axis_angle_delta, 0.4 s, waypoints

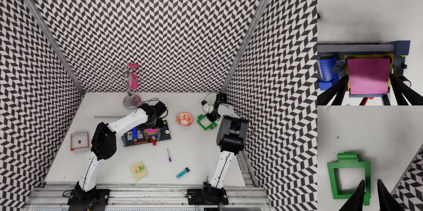R 468 -422 41, 35 -4 -93, 53 -81 24, 29. L 375 -9 74, 26 4 -96, 17 -99 0, 89. Camera -107 -60 880, 63 0 -77, 0 -100 -1

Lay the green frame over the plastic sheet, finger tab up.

right position: -0.2 0.3 -1.4; rotation: 0.44 0.83 -0.34 0.9; gripper: 2.8
left position: -0.1 -0.3 3.2; rotation: -0.83 0.42 -0.37 0.5; gripper: 8.9
